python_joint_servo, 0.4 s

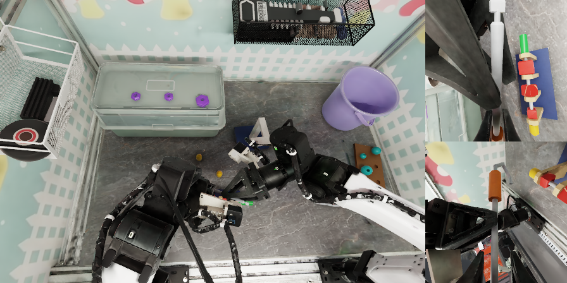R joints 45 99 77 -20 -58 66, 210 101 234, -32 88 -35, -10 -40 -91, 28. L joints -23 60 62 -56 21 82, 226 147 221, 37 -54 -75, -82 19 -54, 7. Camera 127 179 750, 40 -8 -91, -4 -100 7
right.servo_j([0.778, 1.727, 1.348, -0.345, -1.019, 1.159])
right.gripper.move(0.028)
left.servo_j([-0.409, 1.050, 1.076, -0.975, 0.363, 1.431])
left.gripper.move(0.007)

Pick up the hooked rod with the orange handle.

right.servo_j([0.778, 1.727, 1.348, -0.343, -1.018, 1.160])
right.gripper.move(0.000)
left.gripper.move(0.000)
